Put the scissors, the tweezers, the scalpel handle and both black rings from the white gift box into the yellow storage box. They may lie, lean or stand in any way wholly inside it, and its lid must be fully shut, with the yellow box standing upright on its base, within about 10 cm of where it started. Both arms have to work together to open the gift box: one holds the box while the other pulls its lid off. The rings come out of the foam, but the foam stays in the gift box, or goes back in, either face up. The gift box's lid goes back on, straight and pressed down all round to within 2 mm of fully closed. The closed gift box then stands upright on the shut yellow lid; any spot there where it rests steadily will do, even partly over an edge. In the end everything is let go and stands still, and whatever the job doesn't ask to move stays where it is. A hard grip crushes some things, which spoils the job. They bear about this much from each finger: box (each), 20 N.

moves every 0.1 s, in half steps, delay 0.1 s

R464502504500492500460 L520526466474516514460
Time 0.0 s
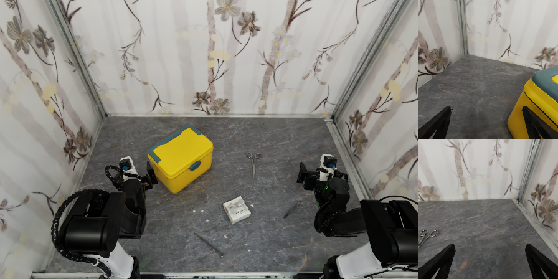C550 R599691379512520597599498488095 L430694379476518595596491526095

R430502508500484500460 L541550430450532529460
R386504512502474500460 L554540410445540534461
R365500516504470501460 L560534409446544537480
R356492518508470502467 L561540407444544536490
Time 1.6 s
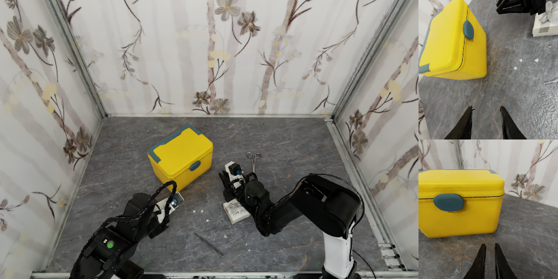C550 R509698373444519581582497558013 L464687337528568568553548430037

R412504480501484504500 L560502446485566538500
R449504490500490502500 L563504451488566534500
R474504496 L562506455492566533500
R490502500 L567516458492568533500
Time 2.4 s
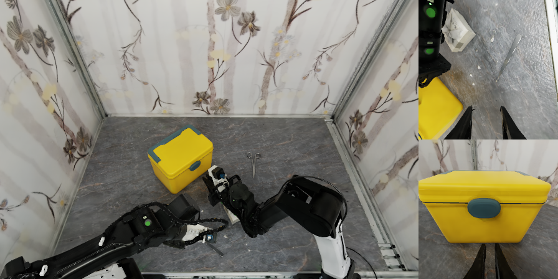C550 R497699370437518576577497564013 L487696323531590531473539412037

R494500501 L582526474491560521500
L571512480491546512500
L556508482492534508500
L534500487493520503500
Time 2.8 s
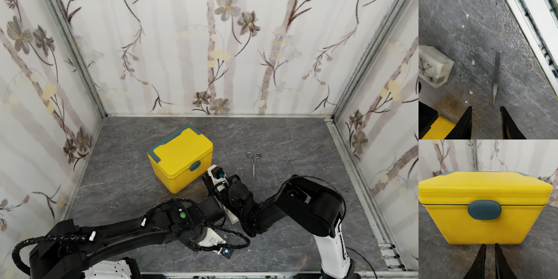C550 R496699371437518576576498564013 L498703320525595517444529422037

L519496490496512501500
L508492492496506499500
L506492491
L506492491
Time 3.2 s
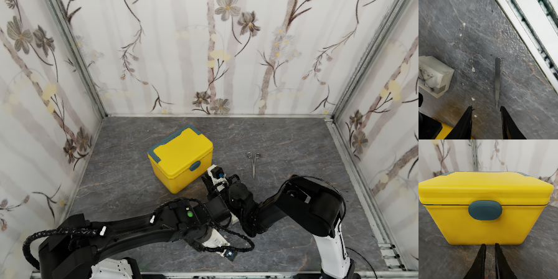C550 R496699371437518575576498565013 L501703320524596515440527425037

L506492491
L504494493
L499498494
L497502495
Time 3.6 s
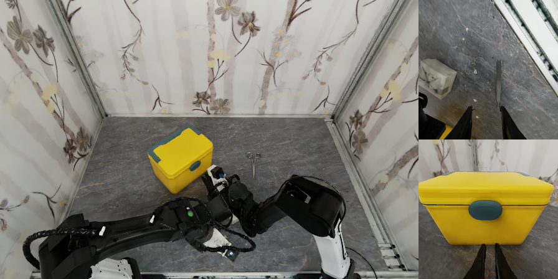C550 R496699371437518575576498565013 L502702319526595514440528425037

L497502497
hold
hold
hold
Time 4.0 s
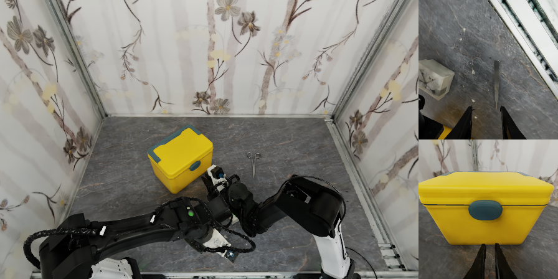C550 R496699370437518575576498565013 L502702318525596513439526425037

hold
R487502511
R474506525
R463508535500498500500
R465510537
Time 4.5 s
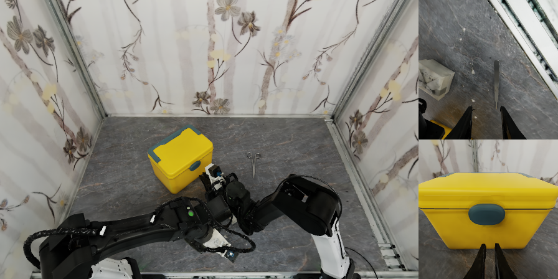C550 R493699373436517575576498565013 L502702318525596513439526425037

R474510533
R479508528
R492494519
R501482513
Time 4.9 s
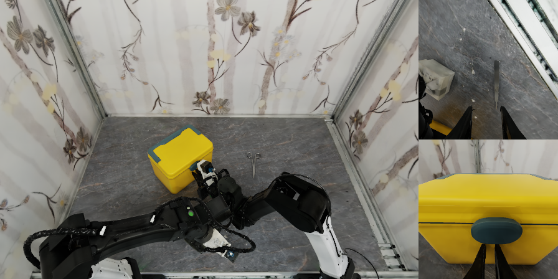C550 R486699376435517574575499566013 L502702318525596513439526425037

R508466510
R510444509
R507410512
R505388514504502507500
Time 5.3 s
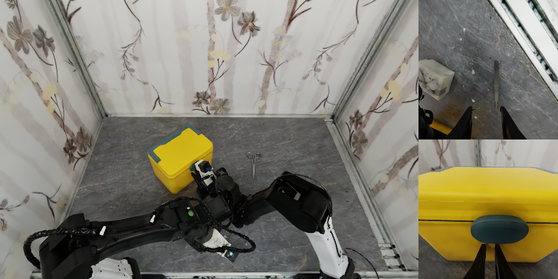C550 R486700376435522573575498567013 L502702318525596513439526425037

R496380524503502505500
R490376533500502502500
R482366541498502500500 L500528502496496509500
R492390533 L500528502496496509500
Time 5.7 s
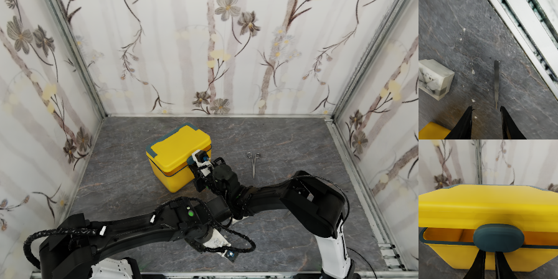C550 R483688379435523572574498567013 L502703318525596513439526425037

R506426520 L500522502496496507500
R517466508 L501504502
R517482506 L503498503
R517476508 L503498503
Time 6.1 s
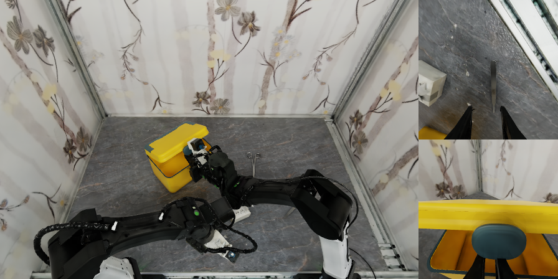C550 R481679381435524572574498567013 L501706318520597511438521425037

R516470510503502505500
R515468508505502505500
R511468505505502505500
R504476501505502505500
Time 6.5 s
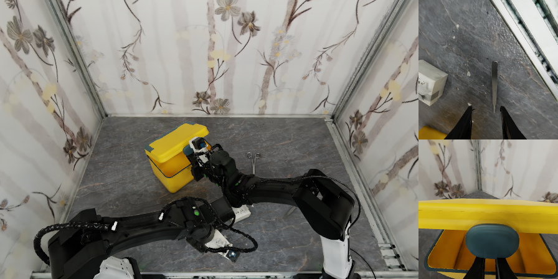C550 R482678382435525572574498567013 L502706318521597511439522424037

R502490499
hold
hold
hold
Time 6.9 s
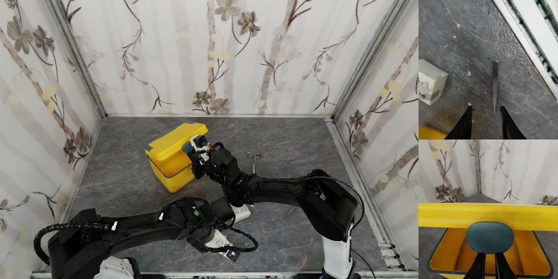C550 R483676382435523573574498567013 L502706319521597511439522423037

hold
hold
hold
hold
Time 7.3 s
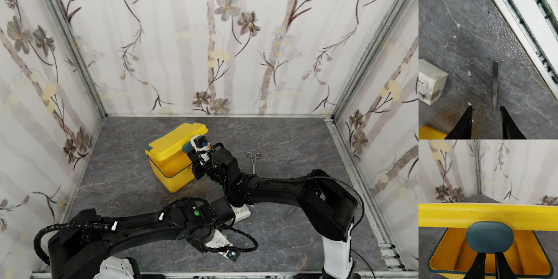C550 R483676382435522573574499567013 L502706319521597511439522424037

R500500502499500498500
hold
hold
hold
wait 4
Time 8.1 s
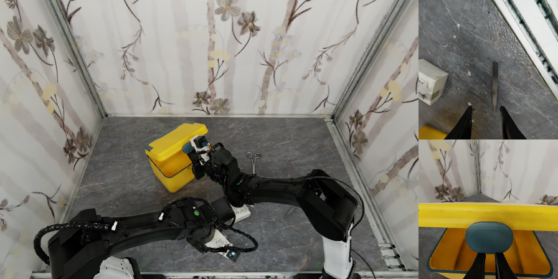C550 R483676382435523573575498567013 L502706319521597511439522424037

R498494501
R498494501
R498494500
R498494500
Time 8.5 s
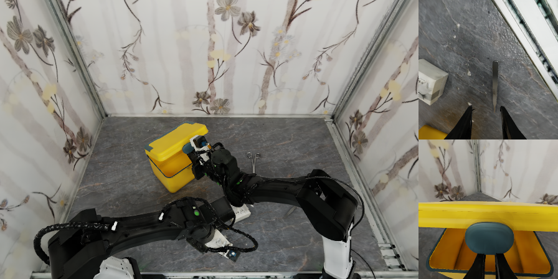C550 R483677382436524573575498567013 L502706319521597511439522424037

R500494500
R500494500
R500494500
R500494500
R500494500
R500496500
R500496500
R500494500
R500496500
R498496500
R500496500
R489468512
R476442523498500500500
R464422539497500497500
R459432544492500492500
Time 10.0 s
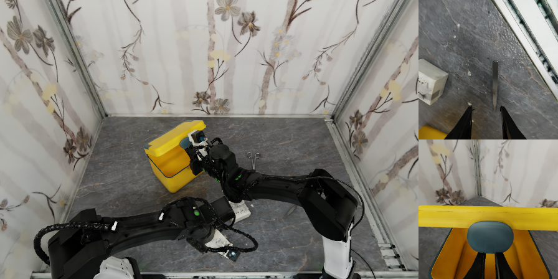C550 R480668385435521573575499567013 L502706319521597511439522424037

R458472548489500487500
R457524552482498479500
R452580555479498475500 L500530502493496511500
R449606558478498472500 L500560502487492520500
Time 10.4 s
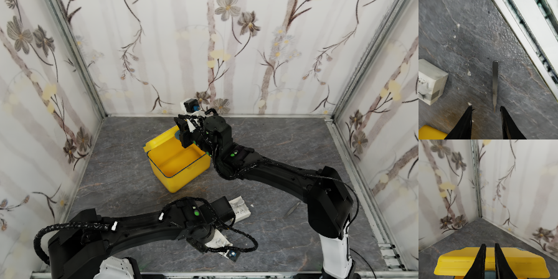C550 R473642392434509575575501566013 L502706319521597511439522424037

R448604554479498475500 L498574501486492525500
R449588552482498479500 L496570501486492525500
R452580546486498482500 L500546502490494518500
R457582545488498483500 L501536502493494513500
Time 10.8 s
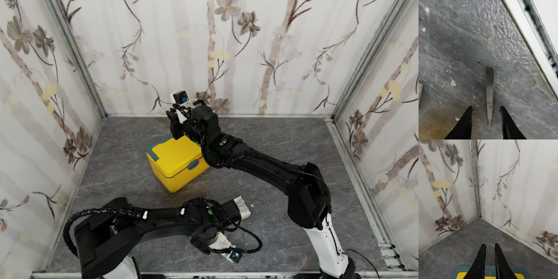C550 R466643401435512575575501566013 L502717319508600505439509422037

R458592546486498482500 L498530500493496511500
R458600546486498480500 L494528499493496511500
R469604534484498480500 L496518499496496507500
R479608520483498477500 L496512499497496505500
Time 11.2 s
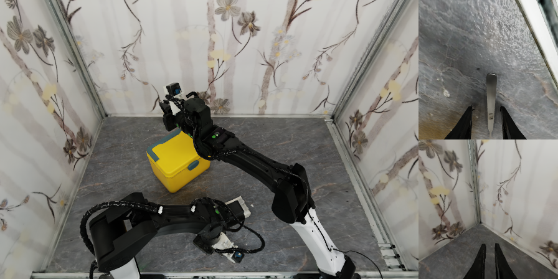C550 R460640407435509575575501566013 L502721319503600502439504421037

R487606511483498477500 L494508499
R488596509484498480500 L494508499
R488594509486498482500 L494508499497496503500
R487594511486498482500 L494508499
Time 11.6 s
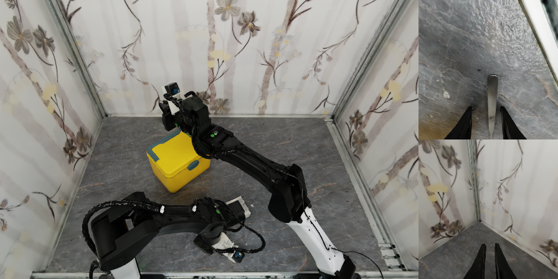C550 R460642407435512575575500566013 L502721319503600502439504421037

R489590510487498485500 L494506499
R494564507491498488500 L495506497
R500526502497500495500 L495506497
L495506497
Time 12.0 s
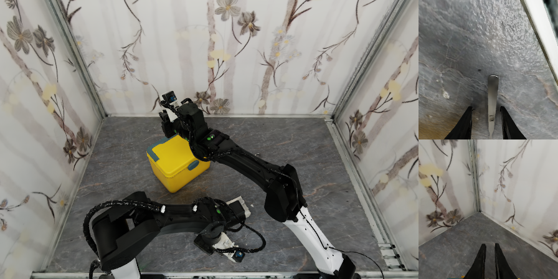C550 R458654409435521573575499566013 L502721319503600502440503420037

R500492498 L495506497
R500490498 L495506495
R500486498 L495506495
R500486498 L495506495
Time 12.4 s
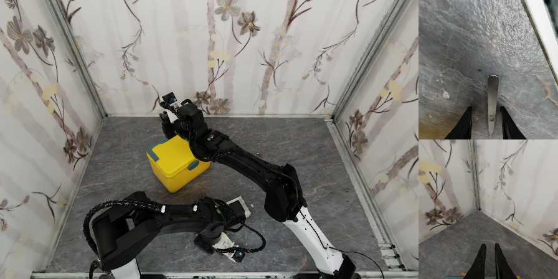C550 R458656409435523573575498567013 L502721319503600502440503420037

R500484498 L495506497
R500480498 L495506497
R500480498 L495506497
R500482498 L497506495
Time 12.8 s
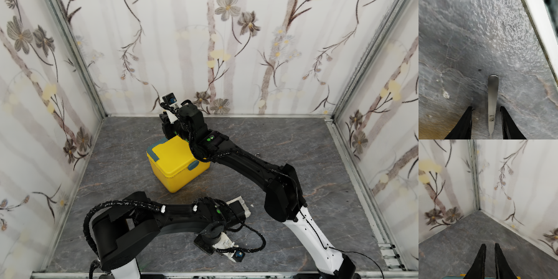C550 R458656409435522573575498567013 L502721319503600502440503420037

R501484496 L495506495
R501486496 L495506495
R501486496 L495506497
R501488496 L495506497
R501488496 L495506497
R500488498 L495506495500502502464
R500490498 L495506495500502502464
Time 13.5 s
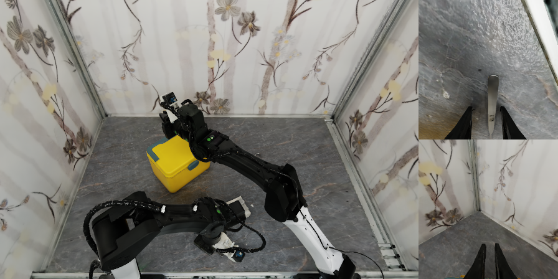C550 R458655409435521573575499567013 L502721319502600501440502420026

R500496498 L498506500500502500486
L501506504502500500493
L500504502502500500493
L500504500500502500493
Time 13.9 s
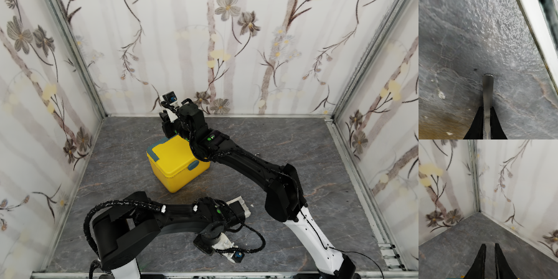C550 R458654409435521573575499567013 L501721318501600501440501420009

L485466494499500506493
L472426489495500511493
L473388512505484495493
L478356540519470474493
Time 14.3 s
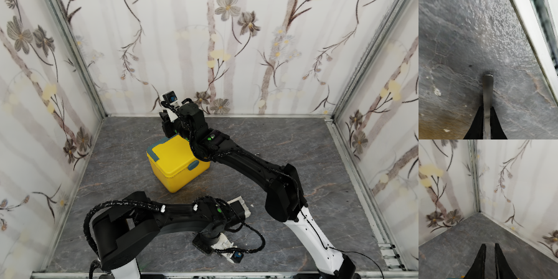C550 R458654408435520573575499567013 L500718318498600499441499420009

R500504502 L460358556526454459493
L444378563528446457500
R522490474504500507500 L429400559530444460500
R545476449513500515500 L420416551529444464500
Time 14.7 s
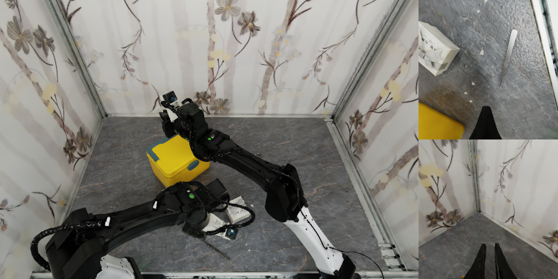C550 R459654408435521573575499567013 L494698327518597514463520410000

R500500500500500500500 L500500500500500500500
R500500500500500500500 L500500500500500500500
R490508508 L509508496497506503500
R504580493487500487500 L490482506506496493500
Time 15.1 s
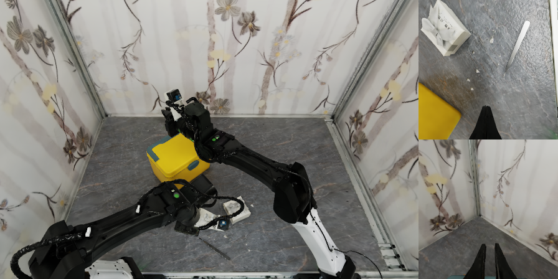C550 R462649405435516574575499566013 L489697329519597518473522406000

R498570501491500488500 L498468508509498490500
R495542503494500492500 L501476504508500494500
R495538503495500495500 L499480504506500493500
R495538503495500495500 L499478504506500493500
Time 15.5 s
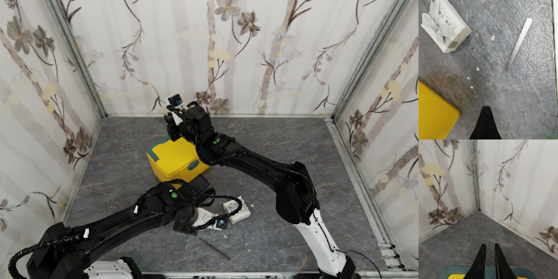C550 R463653405435520573575499566013 L489696329520596519474524406000

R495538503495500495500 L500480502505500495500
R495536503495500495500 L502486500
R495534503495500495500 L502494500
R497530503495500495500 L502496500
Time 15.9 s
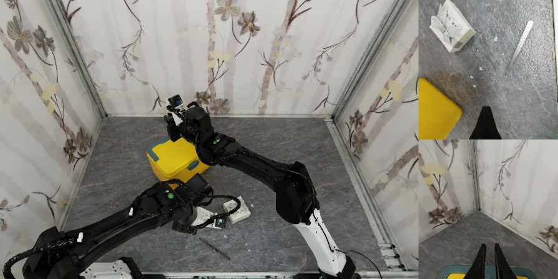C550 R463654405435521573575499566013 L489694330522595521475526407000

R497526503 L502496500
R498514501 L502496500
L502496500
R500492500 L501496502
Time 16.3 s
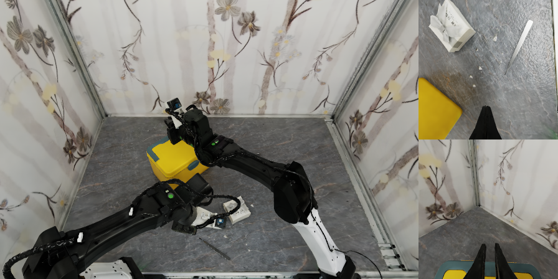C550 R463659405436525573575498566013 L488694330522595521475526407000

R500490500
R500490500
R500490500
R500490500
R500472500505500505500
R502438499510500511500
R502422499513500513500
R502424499511500513500
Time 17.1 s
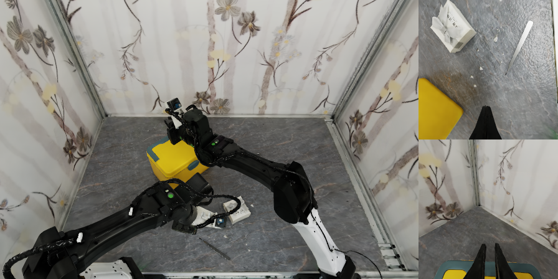C550 R463658405436524573575498566013 L489694330522595521475526407000

R503434497509500512500
R505446497508500510500
R505454497508500508500
R505454497508500508500
